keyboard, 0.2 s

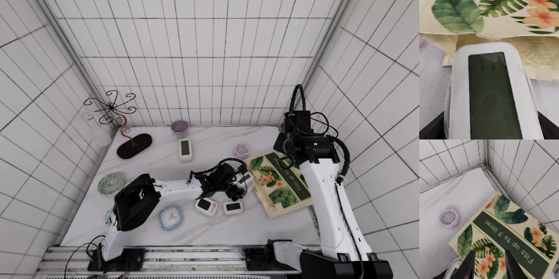R 303 485 383, 35 72 61, 87 0 -50, 33. L 141 733 340, 71 64 29, 45 -9 -89, 86. Camera 800, 0 76 65, 100 0 0

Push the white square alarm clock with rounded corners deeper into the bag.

R> x1 L> d12 r2 w7 x5
